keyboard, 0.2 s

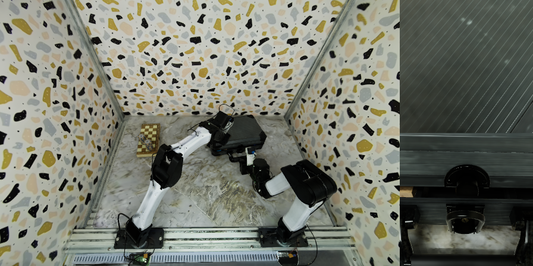R 261 819 512, -19 41 89, 98 -1 21, 47. L 142 744 599, 38 80 47, 78 0 -63, 0. Camera 877, 1 76 65, 100 -2 0

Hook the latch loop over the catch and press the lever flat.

R> a1 f5 w7 i3 j1 x1 L> d1 f4 s1
